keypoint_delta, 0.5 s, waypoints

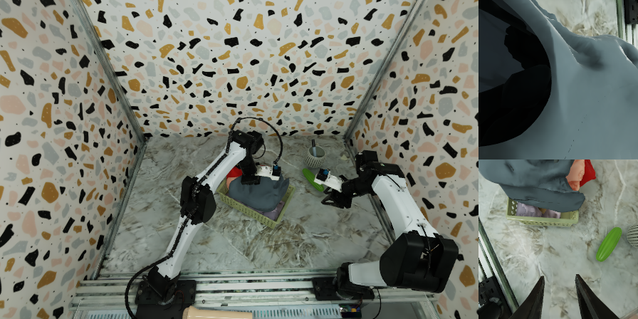R 324 704 402, -45 87 21, 44 1 90, 44. L 75 743 466, 34 91 -22, -14 -18 -97, 4. Camera 875, 0 77 64, 100 0 0

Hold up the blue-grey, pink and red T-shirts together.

R499500499500501497503501505 L501514512502502507500500498
